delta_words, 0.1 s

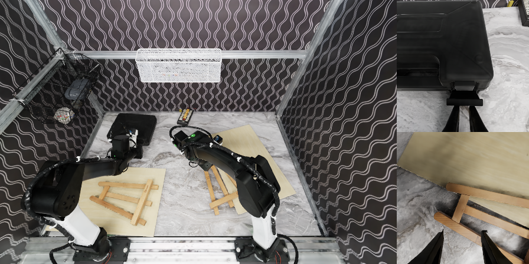R 45 689 388, 36 87 34, 68 0 -73, 47. L -315 745 504, 6 60 79, 100 0 -8, 14. Camera 800, 0 78 63, 100 0 0

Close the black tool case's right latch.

R left 1 down 30 away 15 tipaway 7 cw 21 tipright 3 open 1 L left 1 up 16 away 3 tipaway 2 close 1
